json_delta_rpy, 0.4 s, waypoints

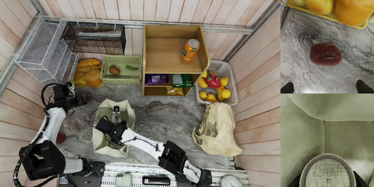R 254 157 92, 44 19 -88, 10 -98 -16, 66. L 382 406 123, 49 7 -87, 29 -95 8, 92. Camera 73 -2 930, 42 3 -91, 6 -100 0

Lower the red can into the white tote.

{"right": {"position": {"x": 4.0, "y": -0.9, "z": 5.5}, "rotation": {"roll": 1.3, "pitch": -0.6, "yaw": 0.3}, "grip": 0.27}, "left": {"position": {"x": -0.1, "y": 0.0, "z": -0.2}, "rotation": {"roll": -0.1, "pitch": 0.0, "yaw": 0.0}, "grip": 1.00}}
